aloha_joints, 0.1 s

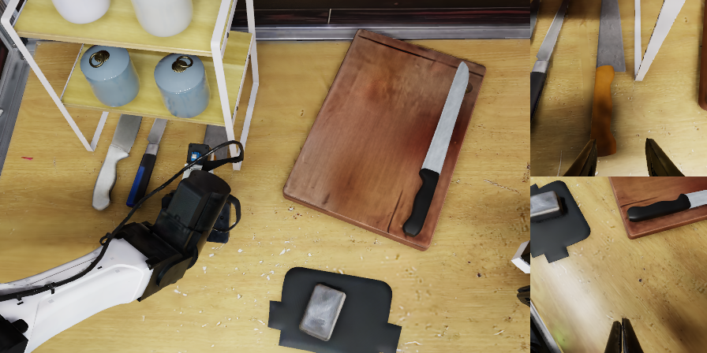R joints -43 67 47 -75 -35 -97, 177 -331 127, 34 47 -81, 79 -61 -2, 0. L joints -37 89 43 -2 -22 -22, 341 130 72, 70 -6 -71, -10 -100 -1, 41. Camera -3 -5 855, 44 5 -90, 3 -100 -4
[-0.647, 1.554, 0.744, -0.038, -0.380, -0.391, 0.47, -0.752, 1.161, 0.818, -1.302, -0.617, -1.686, 0.00]

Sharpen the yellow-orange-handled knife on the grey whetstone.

[-0.605, 1.521, 0.692, -0.010, -0.335, -0.345, 0.48, -0.752, 1.161, 0.818, -1.302, -0.617, -1.686, 0.00]
